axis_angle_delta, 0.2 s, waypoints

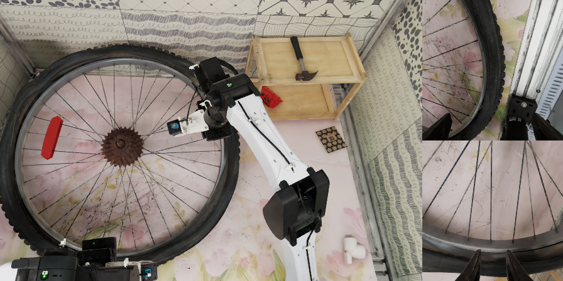R 420 -65 180, 21 20 -96, 92 30 27, 31. L 62 133 178, 25 -5 -97, -96 -13 -24, 92. Camera 5 -56 881, 48 -3 -88, 2 -100 4

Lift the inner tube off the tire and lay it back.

right position: -1.8 -0.9 2.3; rotation: -0.39 0.82 -0.43 2.4; gripper: 3.2
left position: 0.0 0.0 0.0; rotation: 0.49 0.66 0.57 0.1; gripper: 9.3
